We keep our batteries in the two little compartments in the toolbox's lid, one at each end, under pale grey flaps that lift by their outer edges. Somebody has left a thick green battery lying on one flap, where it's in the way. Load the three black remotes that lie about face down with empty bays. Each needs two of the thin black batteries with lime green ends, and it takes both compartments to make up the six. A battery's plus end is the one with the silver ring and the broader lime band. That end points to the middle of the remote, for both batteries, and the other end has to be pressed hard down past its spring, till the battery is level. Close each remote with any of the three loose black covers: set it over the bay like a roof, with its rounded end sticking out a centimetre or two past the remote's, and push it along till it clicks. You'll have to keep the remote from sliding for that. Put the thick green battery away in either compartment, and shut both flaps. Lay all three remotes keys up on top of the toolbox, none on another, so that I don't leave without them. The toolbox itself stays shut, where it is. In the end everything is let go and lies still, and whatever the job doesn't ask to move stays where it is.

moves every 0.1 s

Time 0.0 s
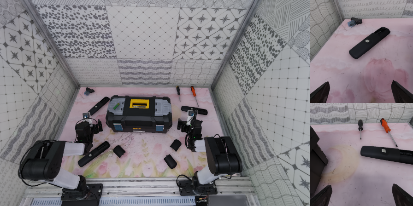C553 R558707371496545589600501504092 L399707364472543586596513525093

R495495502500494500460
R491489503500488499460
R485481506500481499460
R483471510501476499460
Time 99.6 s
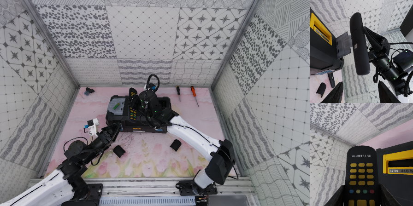C553 R474648365444543571570570513050 L462650329566495575518404478041

R502523519497507470490 L492515511500514532477
R506526519497507470490 L492514511501515531500
R508528519497507470490 L492513513501514530500
R510528519497507470490 L491515515501514530500
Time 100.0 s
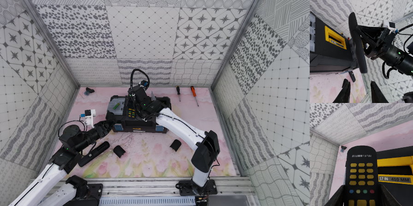C553 R473655372461557572586550507050 L456653336570515570543413475029

R511525520497506469490 L491513515501513529500
R513524521497506469490 L490512517502512529500
R513525519498506469490 L489509519504511529500
R514529515497505468490 L488511521504510529500
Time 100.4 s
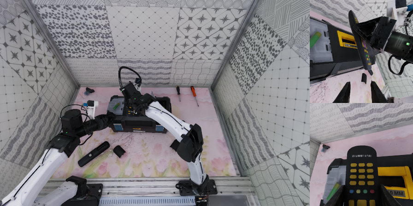C553 R472662380479566572596527503050 L452656344569535564564429470029

R515530509497505470490 L488514524503509529500
R515529504497505472490 L488515525502508530500
R515524499498504479490 L488514527502508530500
R514518498500503486490 L487514528503506531500
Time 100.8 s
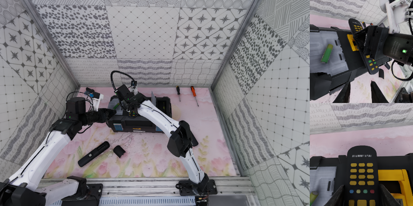C553 R473671382494571571600507501050 L450659353562552558577449463029

R514514499501503491490 L485515528503505531500
R512514500501503493490 L483516528503505531500
R511505499501503495490 L482515529503505531500
R511505498500502495490 L481514528502505530500
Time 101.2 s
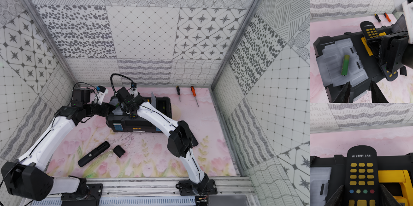C553 R473674383497569572600505500050 L445663364549566557586473457029

R512505496499502495490 L484511519501503523500
R512505496498502495490 L485509515501503521500
R512505496498502494490 L487508512501502519500
R512505496498502494490 L488506514501502517500
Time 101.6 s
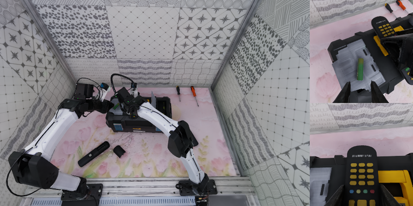C553 R473674383496569573600505500050 L441665369538573557588491453029

R512505496498502494490 L491506513500502515500
R511505496498502494490 L493505509500501512500
R510505496498501495490 L494504507500501510500
R508504497498501496490 L495504507500501510500
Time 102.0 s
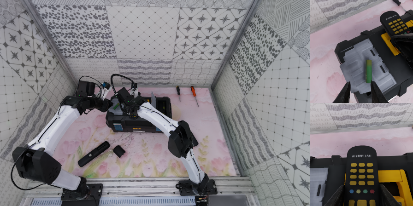C553 R475674383499568573600503499050 L439666372531576557588500452029

R505504497498500497490 L495503509500501510500
R502504497 L495503510500501510500
R500504498 L495504508499501509500
R500504498 L496503505499500507500
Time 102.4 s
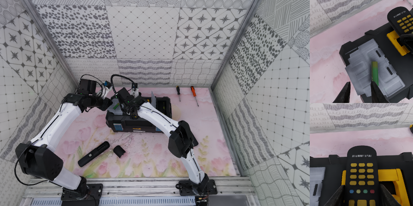C553 R476674383501568573600501498050 L437667374527577557586507450029

R499503498 L498502502499500505500
R499503498 L499502501499500503500
R499503499
R500503499
